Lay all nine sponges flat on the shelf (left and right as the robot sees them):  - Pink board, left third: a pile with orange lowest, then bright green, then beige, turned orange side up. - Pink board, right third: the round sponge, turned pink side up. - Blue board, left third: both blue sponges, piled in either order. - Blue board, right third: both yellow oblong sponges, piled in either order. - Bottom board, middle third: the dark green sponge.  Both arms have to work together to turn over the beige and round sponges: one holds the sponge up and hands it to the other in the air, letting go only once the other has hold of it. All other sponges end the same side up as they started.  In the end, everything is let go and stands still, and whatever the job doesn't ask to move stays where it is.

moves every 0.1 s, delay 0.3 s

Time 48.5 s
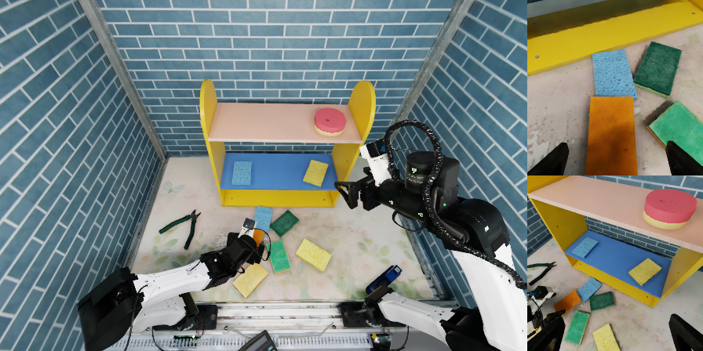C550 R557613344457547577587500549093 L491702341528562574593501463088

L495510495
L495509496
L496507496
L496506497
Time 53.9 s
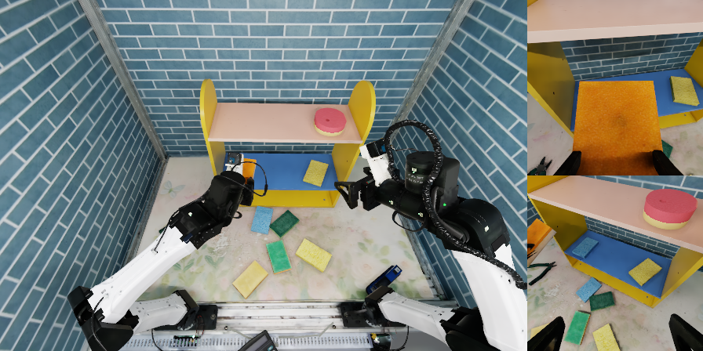C550 R557613344457547577587500549093 L486634363516538591598499483055

L493496499500498502490
L493496499500498502490
L494496499
L495496498
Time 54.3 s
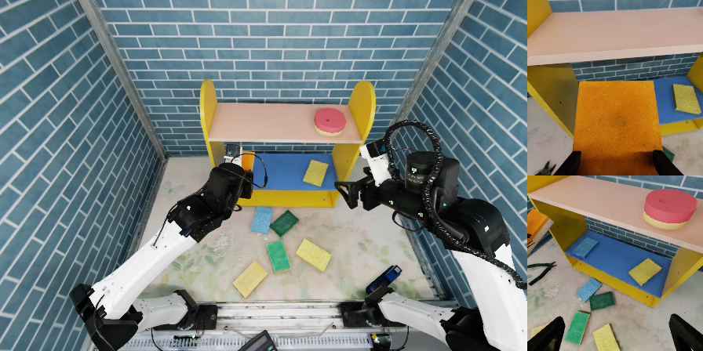C550 R557613344457547577587500549093 L485630364515537592599500484055

L495496499
L496497499
L498497499
L498497499
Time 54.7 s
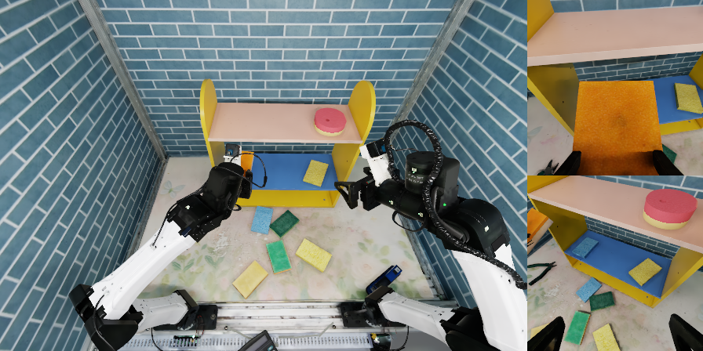C550 R557613344457547577587500549093 L484630364513537592599501485055

L499498499
hold
hold
L504481506502501494490
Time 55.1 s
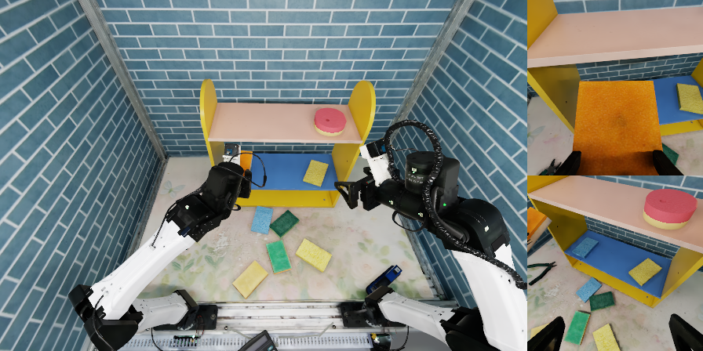C550 R557613344457547577587500549093 L484629364512537592599501486055

L508463513503502489490
L508453530503506494490
L509458543501510501490
L506478547498509507490
L507494544496508509490
